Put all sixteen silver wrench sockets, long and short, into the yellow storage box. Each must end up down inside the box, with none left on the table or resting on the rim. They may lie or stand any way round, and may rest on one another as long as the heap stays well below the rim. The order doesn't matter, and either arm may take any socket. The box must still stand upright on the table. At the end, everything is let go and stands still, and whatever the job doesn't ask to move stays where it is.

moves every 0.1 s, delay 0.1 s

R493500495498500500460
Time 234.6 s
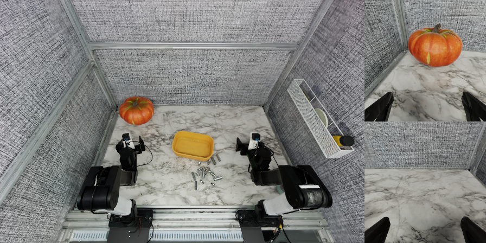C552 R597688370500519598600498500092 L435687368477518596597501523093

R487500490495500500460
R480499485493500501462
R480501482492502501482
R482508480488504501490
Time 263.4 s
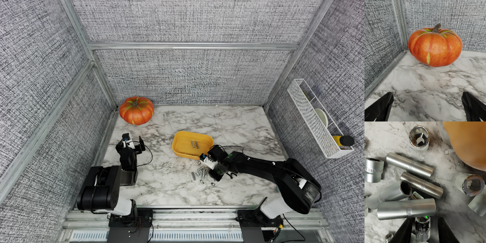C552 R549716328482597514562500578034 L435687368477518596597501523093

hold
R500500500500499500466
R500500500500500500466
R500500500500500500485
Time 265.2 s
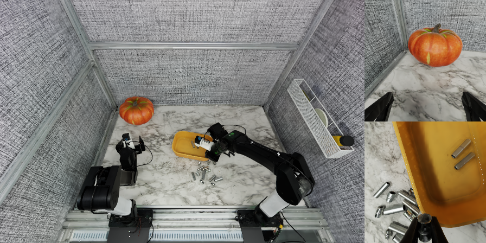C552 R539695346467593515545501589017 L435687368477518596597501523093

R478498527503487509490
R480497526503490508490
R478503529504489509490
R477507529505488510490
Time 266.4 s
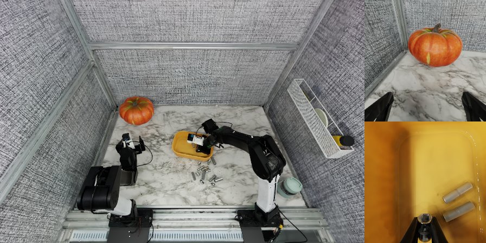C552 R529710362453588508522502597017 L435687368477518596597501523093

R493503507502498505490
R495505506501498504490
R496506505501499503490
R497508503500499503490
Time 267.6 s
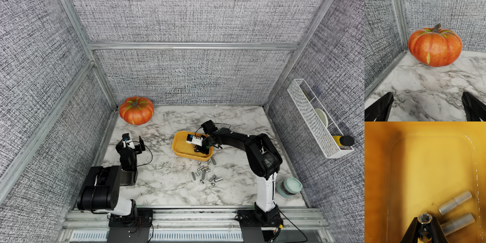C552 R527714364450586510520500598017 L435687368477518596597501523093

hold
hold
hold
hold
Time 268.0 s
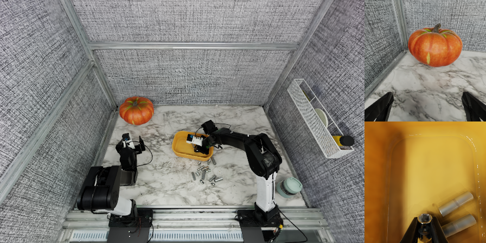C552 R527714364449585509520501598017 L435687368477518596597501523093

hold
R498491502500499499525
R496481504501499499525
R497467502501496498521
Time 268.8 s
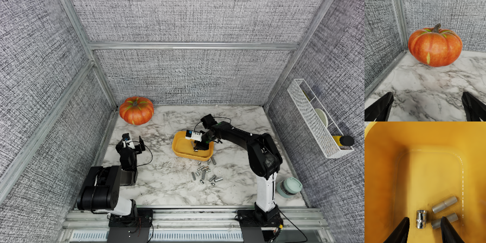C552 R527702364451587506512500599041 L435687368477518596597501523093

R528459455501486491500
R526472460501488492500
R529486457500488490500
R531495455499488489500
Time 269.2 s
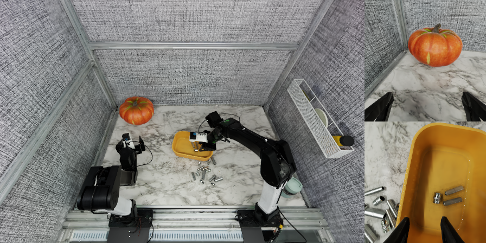C552 R532692355453588503501497600041 L435687368477518596597501523093

R528496460500489490500
R528497460501489491500
R528499460502488491500
R523499467502490492500
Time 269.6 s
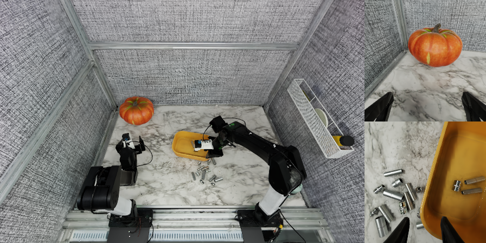C552 R540693344460591497490499600041 L435687368477518596597501523093

R522502467502489492500
R522506466502488492500
R525513461501487491500
R524515463502487492500
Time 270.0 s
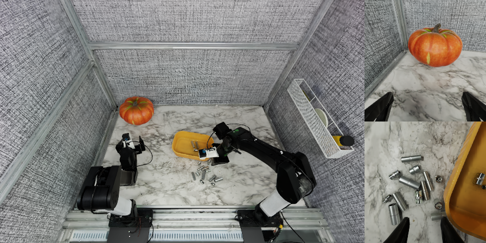C552 R546695335465594494481500598041 L435687368477518596597501523093

R522519467503488492500
R520522471503488493500
R516523477504489493500
R513521484504491494500
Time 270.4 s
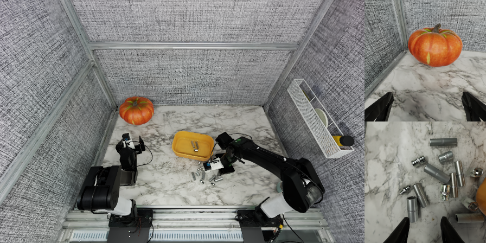C552 R553704323473596488469503595041 L435687368477518596597501523093

R510518489505492496500
R507511493505494497500
R505509496504495497500
R503507498504496498500
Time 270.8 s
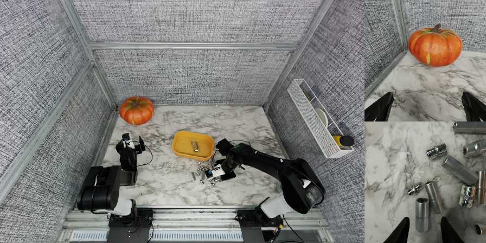C552 R555710321476596488464502593041 L435687368477518596597501523093

R503508497503497498500
R505510495502498497500
R505509495501498497500
R504510495501498497500
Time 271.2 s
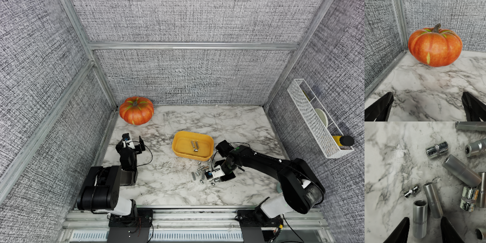C552 R555712321475596490463500593041 L435687368477518596597501523093

R504510495500498496500
R505509494500498496500
R505507493499498496500
R506505492499499496500
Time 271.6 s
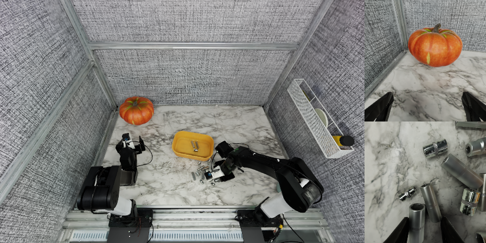C552 R555715321474596491462498593041 L435687368477518596597501523093

R506503493499499496500
R506503493499499496500
R506502493499499496500
R505502493499499496500
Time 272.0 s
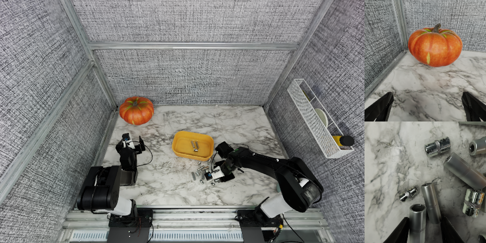C552 R555715321475597491462498592041 L435687368477518596597501523093

R504501494499499497500
R504500496
R503499497
R502499499
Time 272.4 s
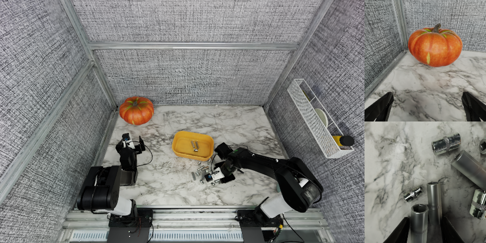C552 R556716320478597491461500592041 L435687368477518596597501523093

hold
hold
hold
R499498501
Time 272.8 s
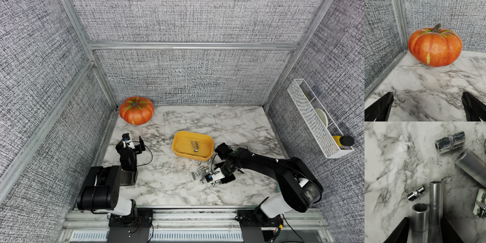C552 R556716319478597490461501592041 L435687368477518596597501523093

R499499501
R499499501
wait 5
R500500499500500500460
R501500497500500500460
R501500497500500500469
R501500498500500500469
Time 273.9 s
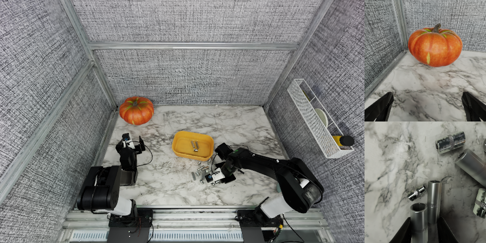C552 R556716319478597490461501592032 L435687368477518596597501523093

R500500499500500500469
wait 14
R499493500500500500514
R499487500500500500511
R500479500500500500509
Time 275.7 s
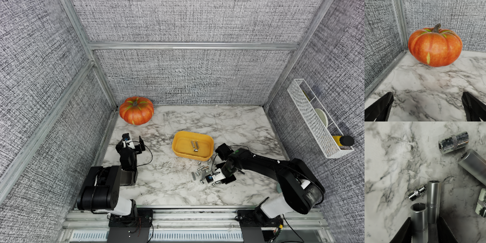C552 R557715318478597490461501592037 L435687368477518596597501523093

R499473502
R499479502
R500488501
R502496499
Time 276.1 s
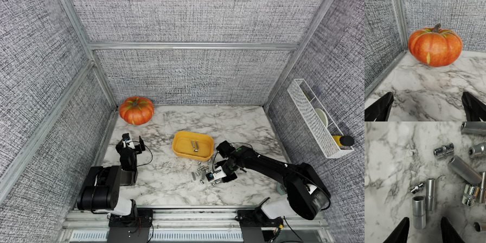C552 R556709319477597492461499592042 L435687368477518596597501523093

R501498500
R500498501
R499498502
R499498503
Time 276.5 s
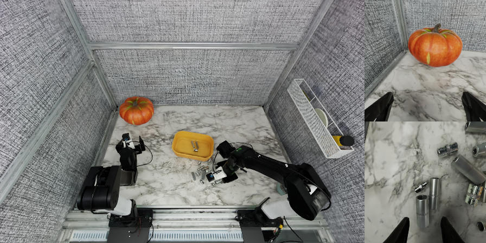C552 R557709318478597490461500592042 L435687368477518596597501523093

R499498503
hold
R501502500
R501502499
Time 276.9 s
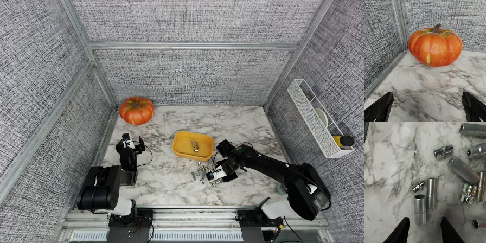C552 R556708319478597491461500592042 L435687368477518596597501523093

R501502500
hold
hold
hold
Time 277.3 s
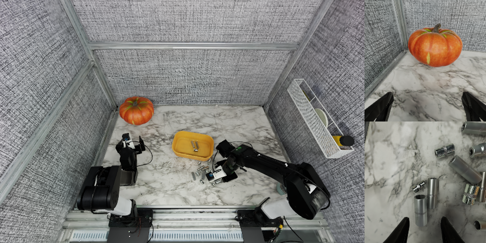C552 R556708319478597490461501592042 L435687368477518596597501523093

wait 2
R502497499
R504494499
R507502499500498500500
R508507499501496501500
R509512499501495501500
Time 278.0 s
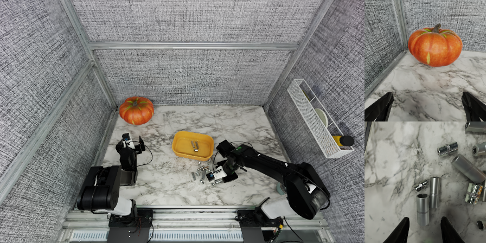C552 R557708318479597489460502592042 L435687368477518596597501523093

R508513498501495501500
R504512499501496501500
R501512500501497501500
R501513500
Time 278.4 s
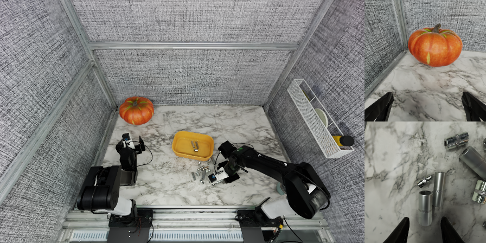C552 R559711318479597489457501590042 L435687368477518596597501523093

R501514499
R501513499
R501512500
R500509500
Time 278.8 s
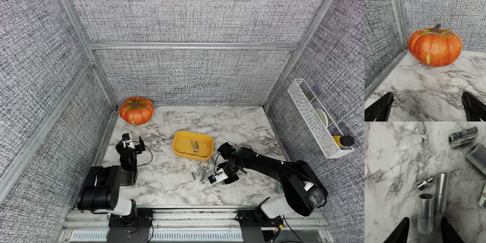C552 R559714318480597488456501590042 L435687368477518596597501523093

R500507500
R501505499
R501504499
R502504498
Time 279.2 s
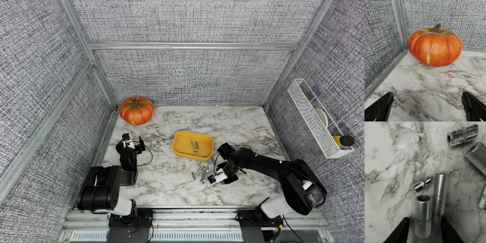C552 R559715319479597489456501590042 L435687368477518596597501523093

R502504498
R502503498
R500502499
hold
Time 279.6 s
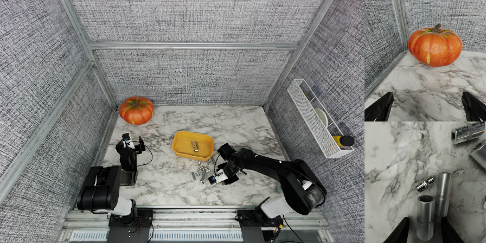C552 R560716318479597489456501590042 L435687368477518596597501523093

hold
hold
hold
R500500499500500500460
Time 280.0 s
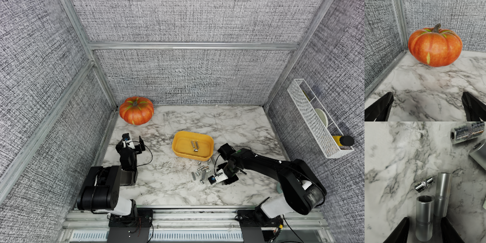C552 R559716318479597489456500590042 L435687368477518596597501523093

R500500499500500500460
R500500499500500500481
R500500499500500500482
R500500499500500500482
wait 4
R498491502
R496482505500501501490
R490472511499503502490
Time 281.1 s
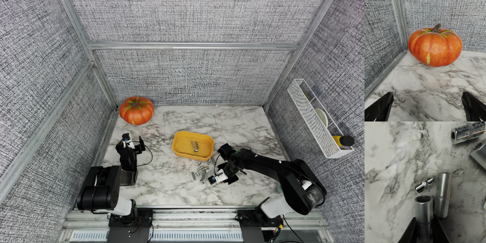C552 R560716318479597489456501590019 L435687368477518596597501523093

R483463519500504504490
R477461524500506505490
R477465522498508505490
R477471520496509505490
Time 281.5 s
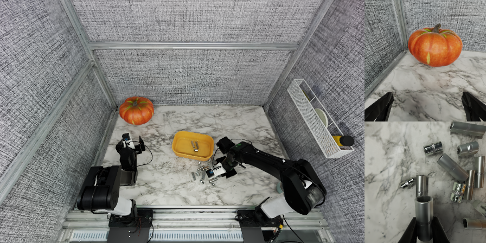C552 R555707324475597492458497591019 L435687368477518596597501523093

R477473520495509505490
R475474523495510506490
R473475526496510506490
R471477527496511507490
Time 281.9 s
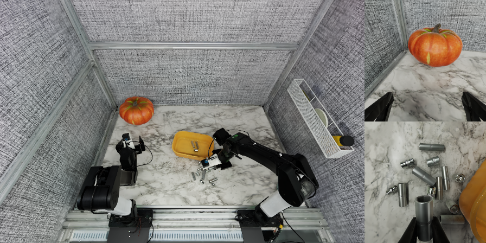C552 R548700332470595491465497594019 L435687368477518596597501523093

R469479528496511507490
R467483530497512508490
R466485532497512508490
R474489523498509506490
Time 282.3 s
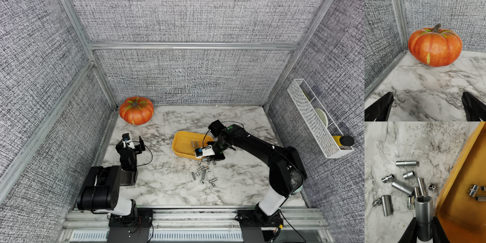C552 R540695341464593492475498597019 L435687368477518596597501523093

R472492526498508507490
R468495528499509508490
R469495528500508508490
R467503529500508508490
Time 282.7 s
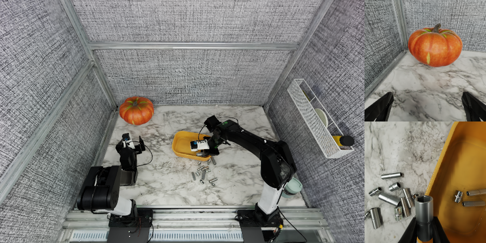C552 R533696348460591493483501599019 L435687368477518596597501523093

R466507530500508509490
R466509530501508509490
R468514528501508509490
R471514524502507509490
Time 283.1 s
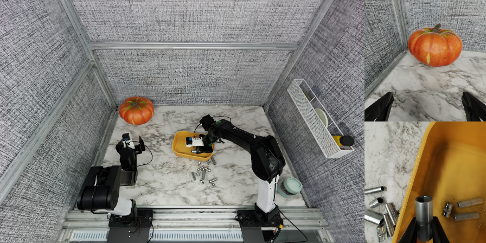C552 R527702355456590493491503600019 L435687368477518596597501523093

R473513523503506509490
R475511521504505508490
R479506516503504507490
R483507511502502506490
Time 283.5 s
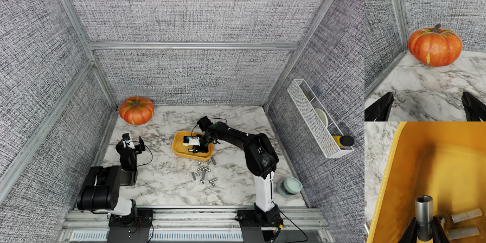C552 R522708360452588497498502600019 L435687368477518596597501523093

R486508507502501505490
R489509505501501504490
R490509504501501503490
R489508505501500503490
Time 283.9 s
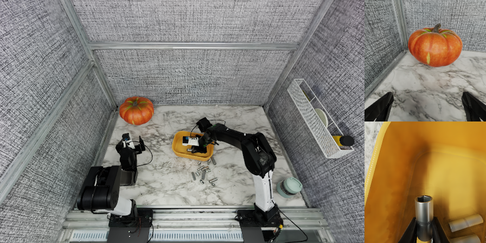C552 R522711361451587498499502600019 L435687368477518596597501523093

R489507505501500503490
R489508505501500503490
R490506504501500503490
R491504503501500503490
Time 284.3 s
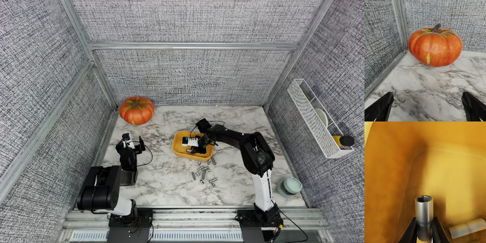C552 R521714361450587498499502600019 L435687368477518596597501523093

R491502502
R492502502
R492501502
R492501502
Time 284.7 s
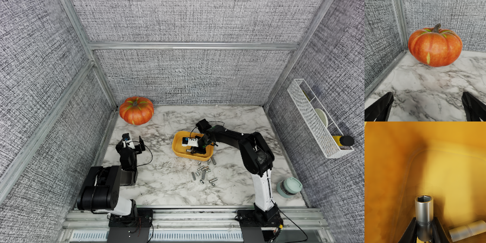C552 R521714362449586498499501600019 L435687368477518596597501523093

R493500502
R494499502
R496499502
R497499502
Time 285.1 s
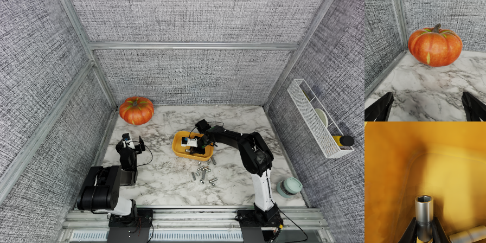C552 R519715362448585498499501600019 L435687368477518596597501523093

R498499502
hold
hold
hold
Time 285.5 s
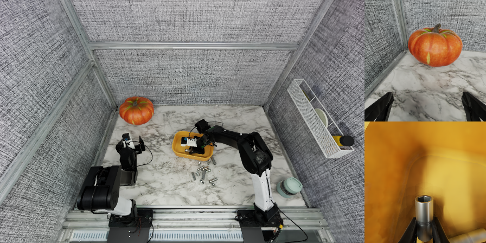C552 R518715362448585498499501600019 L435687368477518596597501523093

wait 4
R501489500500500499515
R501479500500500499515
R501467500501498498513
R503459498501497497500
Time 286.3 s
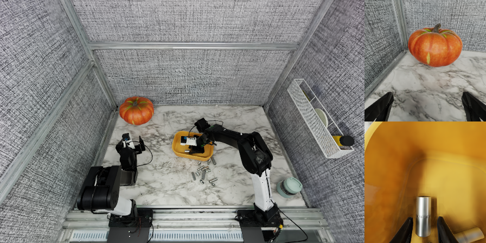C552 R518712363448585498499502600033 L435687368477518596597501523093

R509450490501494495500
R515444482502492493500
R525449471503491492500
R531457463503490492500
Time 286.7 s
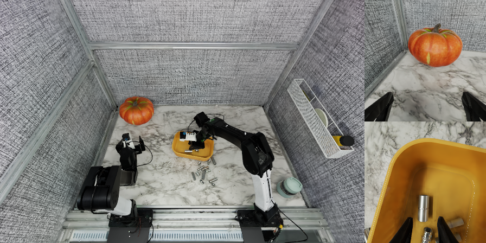C552 R518700362450587497495501600033 L435687368477518596597501523093

R530471464502491493500
R533485461500491492500
R534493460500491491500
R530496466500492492500
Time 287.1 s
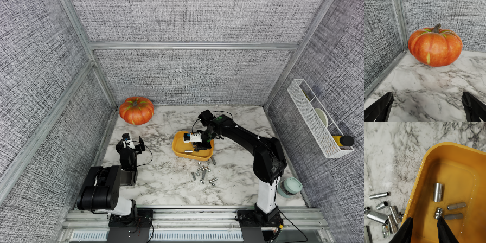C552 R526691352456589494487500599033 L435687368477518596597501523093

R529495466502492493500
R530495464503491493500
R534500459503490492500
R534502460503490492500
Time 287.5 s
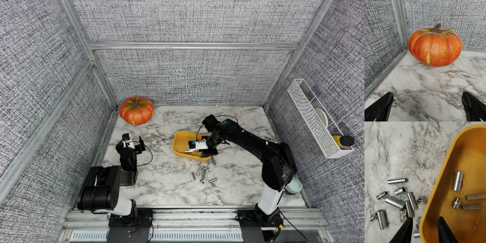C552 R533691342462592492480500598033 L435687368477518596597501523093

R533506463503490493500
R532511465502491493500
R531515467502491493500
R528517470503491493500
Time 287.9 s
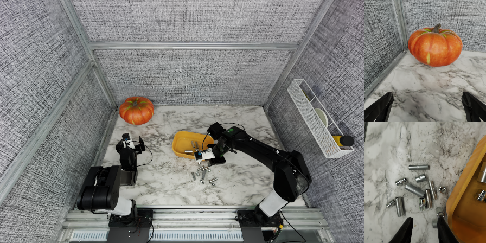C552 R541694332467594490473501596033 L435687368477518596597501523093

R525521474504491494500
R522524477505491495500
R519528483505492496500
R515528488505493496500
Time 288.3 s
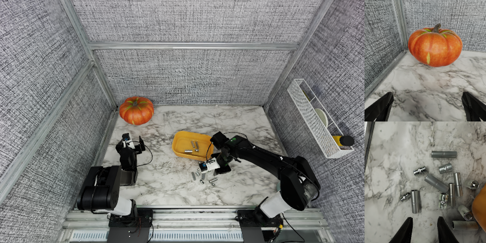C552 R548703323475596487465503594033 L435687368477518596597501523093

R511524493505494497500
R508517496504495498500
R506515498504496499500
R506515498503497499500
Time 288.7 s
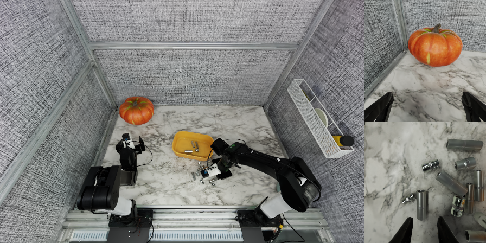C552 R550708321476597489462502593033 L435687368477518596597501523093

R507516496501497498500
R507516496500497498500
R507515496500498497500
R507515495500498497500
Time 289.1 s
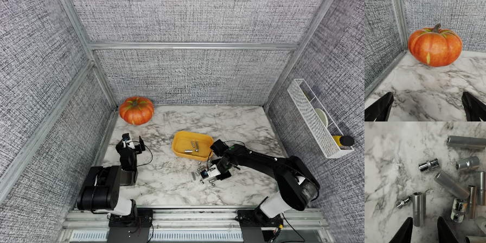C552 R550712322476597490461500592033 L435687368477518596597501523093

R508514494500498497500
R508513494500498498500
R508510494
R508509494500498497500
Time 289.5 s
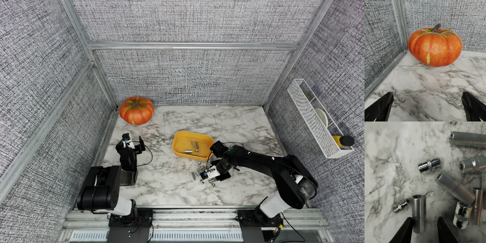C552 R550714322476597490461499592033 L435687368477518596597501523093

R508506495500499497500
R508506494499499497500
R508506494499499497500
R508505493499499497500
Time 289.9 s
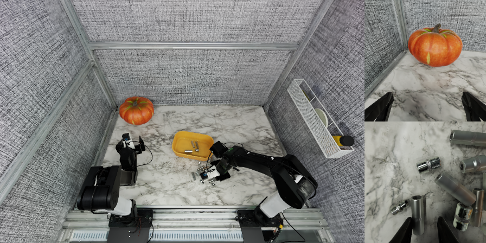C552 R550715322476597491461499592033 L435687368477518596597501523093

R507504494
R505502496
R503500498
R502500498
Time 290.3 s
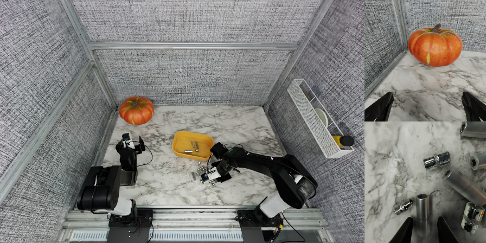C552 R551716321478597490460500592033 L435687368477518596597501523093

R501499498
hold
hold
hold
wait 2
